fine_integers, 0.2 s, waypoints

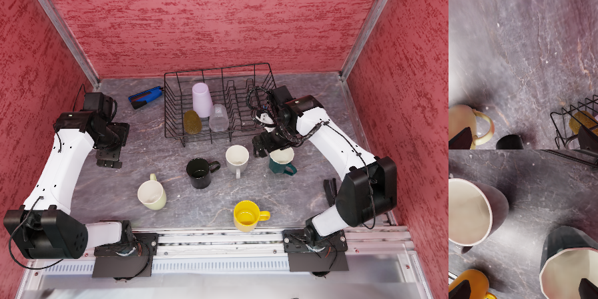R 261 -166 153, 8 24 -97, 42 -89 -18, 94. L 258 305 183, 28 3 -96, 95 -13 27, 93. Camera -159 -29 889, 50 1 -87, -2 -100 -2
26091,-16618,15317,-28503,-6200,-1972,9414,25798,30485,18333,22210,19533,3384,9333

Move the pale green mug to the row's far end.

25455,-20523,15683,-26005,-11450,-4420,9402,24728,30116,18540,21951,19685,2829,9440
